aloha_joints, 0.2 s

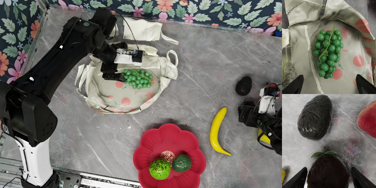R joints -17 97 45 -4 -10 -13, 373 -395 29, 56 0 -83, -1 -100 -1, 80. L joints -14 129 116 -68 28 73, 437 112 109, -1 -47 -88, -100 0 1, 87. Camera 166 1 732, 28 6 -96, 16 -99 -1
[-0.250, 2.257, 2.022, -1.191, 0.483, 1.280, 0.94, -0.305, 1.699, 0.783, -0.067, -0.182, -0.235, 0.86]

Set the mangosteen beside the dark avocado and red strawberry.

[-0.250, 2.257, 2.022, -1.191, 0.483, 1.280, 0.94, -0.301, 1.674, 0.788, -0.069, -0.173, -0.226, 0.86]
